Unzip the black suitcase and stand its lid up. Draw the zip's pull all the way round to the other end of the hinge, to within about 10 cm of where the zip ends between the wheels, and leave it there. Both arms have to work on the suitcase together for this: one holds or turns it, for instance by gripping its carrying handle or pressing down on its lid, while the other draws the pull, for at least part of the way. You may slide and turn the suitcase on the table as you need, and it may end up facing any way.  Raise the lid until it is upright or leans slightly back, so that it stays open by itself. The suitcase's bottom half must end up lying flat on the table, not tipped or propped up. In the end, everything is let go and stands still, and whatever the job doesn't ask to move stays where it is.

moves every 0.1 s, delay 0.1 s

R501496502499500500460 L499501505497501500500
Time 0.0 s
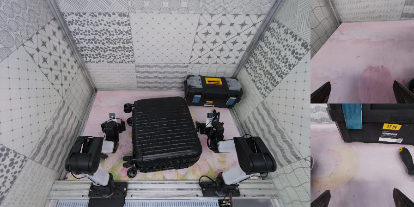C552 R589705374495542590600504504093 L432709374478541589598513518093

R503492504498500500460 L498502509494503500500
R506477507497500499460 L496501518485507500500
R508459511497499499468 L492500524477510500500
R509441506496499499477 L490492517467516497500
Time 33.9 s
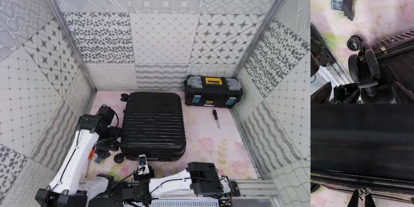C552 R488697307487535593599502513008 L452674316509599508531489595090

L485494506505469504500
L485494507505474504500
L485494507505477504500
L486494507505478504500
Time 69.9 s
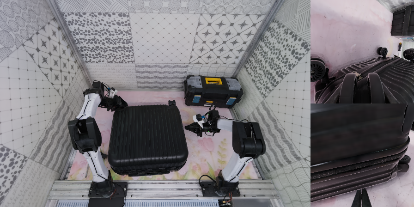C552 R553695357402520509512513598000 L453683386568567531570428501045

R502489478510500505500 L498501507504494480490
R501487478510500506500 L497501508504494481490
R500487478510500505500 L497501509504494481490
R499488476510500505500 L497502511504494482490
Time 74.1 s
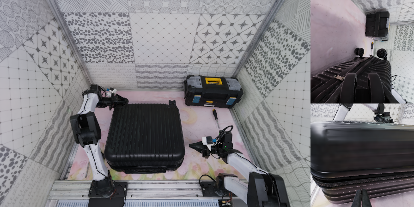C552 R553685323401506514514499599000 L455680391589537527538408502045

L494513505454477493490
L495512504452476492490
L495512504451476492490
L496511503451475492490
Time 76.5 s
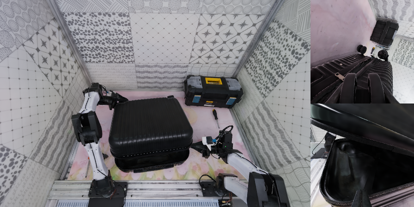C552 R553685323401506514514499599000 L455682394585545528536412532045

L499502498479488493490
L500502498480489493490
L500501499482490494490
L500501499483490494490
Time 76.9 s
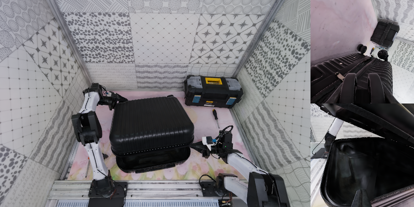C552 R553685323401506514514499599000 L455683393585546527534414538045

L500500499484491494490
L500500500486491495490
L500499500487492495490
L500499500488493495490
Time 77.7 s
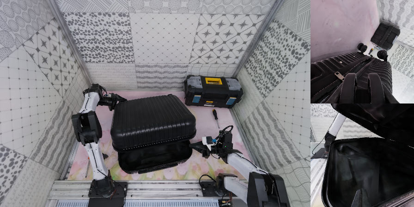C552 R553685323401506514514499599000 L454684393585546527530417547045

L501496502496496498490
L501495503498498498490
L500494503
L500493504503500500490
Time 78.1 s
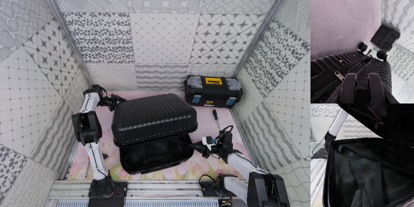C552 R553685323401506514514499599000 L455685392585546526526421555045

L500492504504500500490
L500493503504500500490
R500498500 L500494503504500500490
R501496501 L500495503504500500490
R499484509 L500496503504500500490
R497472516 L499497503504500500490
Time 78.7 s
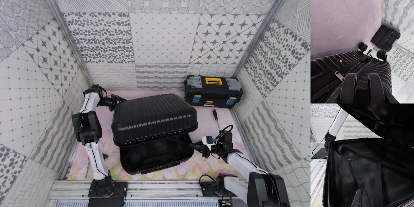C552 R553684324401506514515500599000 L455685392585546526526421555045

R496474515 L499497502504500500490
R495470517501499500500 L499498502504500500490
R494468518 L499499502504500500490
R495469519 L499500502504500501490
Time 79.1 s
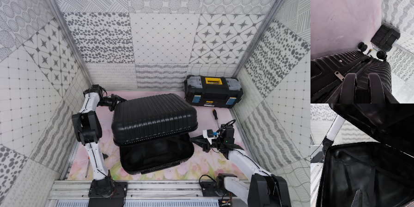C552 R552675330401506515515499599000 L455685392585546526526421555045

R494469520499499500500 L498501502504501501490
R493471521497499500500 L498502501504501501490
R494480515497499500500 L498502501504501501490
R495483513 L498503501504501501490
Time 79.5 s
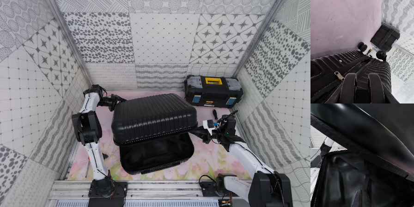C552 R551664337401505513513497599000 L455685392585546527525421556045

R495487511497499499500 L498504501504501501490
R495488510 L498504501505501501490
R496490508 L498505500504501501490
R497495504 L497505500503501502490
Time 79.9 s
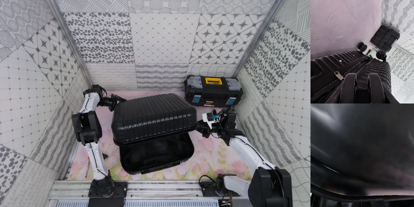C552 R549658341401506512512498599000 L455685392585546527525421556045

R498496504 L497505500502501502490
R498495504 L497505500502501503540
R498495503 L497505500501501503540
R498495503 L489498497506502503537
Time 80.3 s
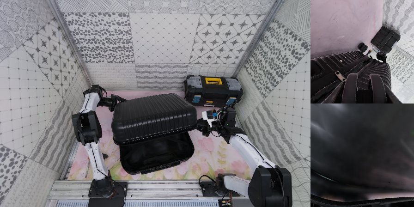C552 R549657342401506512512501599000 L454687392583550526525426562066

R497494503 L485479497519507499505
R497492504503500500500 L475467494528508500500
R497490504504500500500 L467460491534508501500
R497486507504501500500 L461455486538508503500
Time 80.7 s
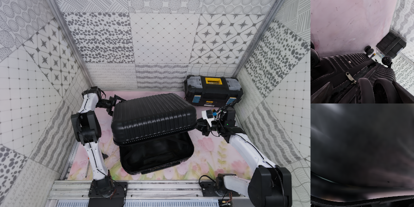C552 R549657343401507513513503599000 L449690390581554526526429566087

R496482509505502501500 L460451482541508505500
R496484507505502501500 L475457486536509504500
R496478510507503501500 L485461491536512508500
R495473513507504501500 L493464496537514512500
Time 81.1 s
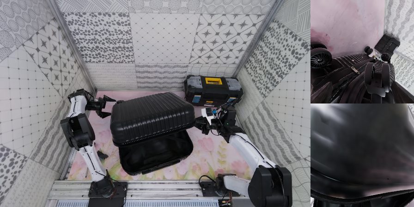C552 R549655344401507515515506599000 L435685385577553535528422556087

R494466520508506501500 L494461497540516516500
R493459526509508501500 L493457498542517519500
R492455533509509501500 L488455501544517521500
R491455536509510501500 L486457502543517522500
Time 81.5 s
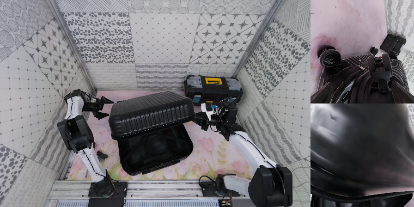C552 R547649349402506519520506598000 L431684382572559537542421546087

R494465529508508501500 L492462504538516517500
R494468530507509501500 L492463504537517518500
R494469533506509501500 L491463503537517519500
R494473529506508501500 L494463503535516517500
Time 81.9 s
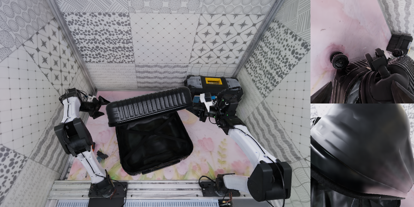C552 R545640357403505525525504597000 L426682380564565541555424534087

R494473533506509501500 L492460503536517519500
R494474536505510501500 L491458504536518521500
R495477531505508501500 L494461505534518518500
R494478536505509501500 L492460504533519520500
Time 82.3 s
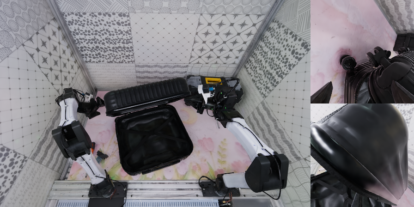C552 R543633366405504530530503595000 L422680378557569545567430524087

R494480538504510501500 L491460503534519522500
R495483534504508501500 L494462504532519519500
R495485537503509501500 L492459502532519521500
R494486539503509501500 L490458503532520524500
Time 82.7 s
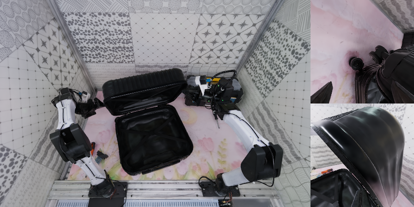C552 R540628375406503535535501594000 L417678376549573548576438516087

R494488533503508500500 L494460503530520521500
R495491533502508500500 L494459503530520522500
R495493532501507500500 L494459503529520523500
R493494531501505501500 L493460503529520524500
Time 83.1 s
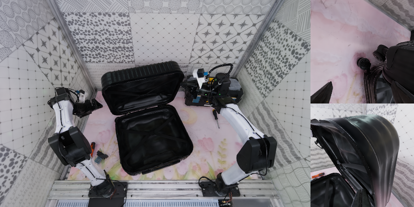C552 R539625385409502540540499592000 L413676374541576551585448509087

R493498528500505500500 L493459503528520524500
R495501520499504500500 L495460505527520522500
R496499514500503500500 L497462506525520520500
R504499508 L501464507524520517500
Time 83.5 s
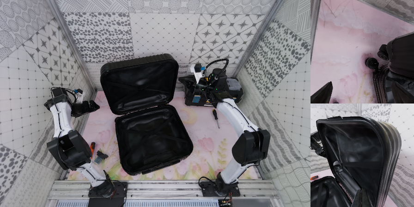C552 R537624392410502543543500590000 L408674372532578554592460503087

R511500504 L503465508523519515500
R524502500 L506466509522518512500
R532502497 L507466510522518511500
R534503494 L507466510522518510500
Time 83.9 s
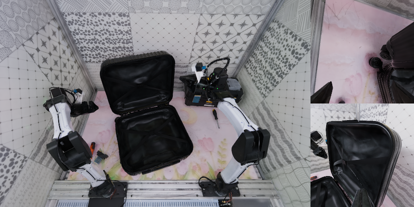C552 R541624394411503545545500589000 L407673371530579554594465500087

R521499490 L508466510522517510500
R514493485504498500500 L508468510520517509500
R512492484504498500500 L509475509517515506500
R513493484504498500500 L508486508512514504500
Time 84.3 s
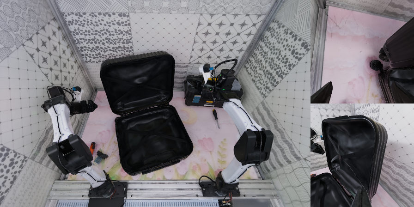C552 R549627394411503546546503588000 L407668372528575560595471492087

R513494487504498500500 L506493506508511503500
R512495489504499500500 L505497504505508502500
R509495489504498500500 L504499502502506501500
R508495489505498500500 L502501501501504501500
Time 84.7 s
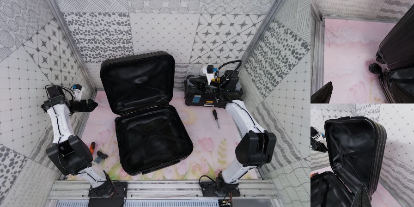C552 R553627393411503546546504589000 L408665374531570564595474482087

R508493489505499500500
R508493489505499500500 L500502500
R506492490505499500500 L500503500
R503492491505499499500 L499503500
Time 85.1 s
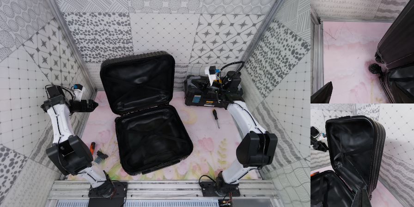C552 R556627392411503545545504589000 L408664374532569564595476478087

R501493492505499499500 L499503500
R500493492505499499500 L499502500
R500493492504499500500 L499502500
R500493492504500500500
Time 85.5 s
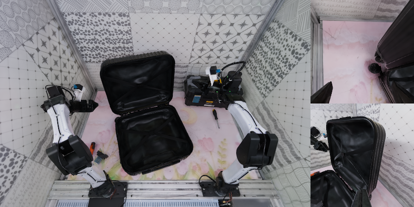C552 R556627391411503545545504589000 L408665374533570564594475479087

R501494494504500500500
R501495497504500499500
R501498500
hold
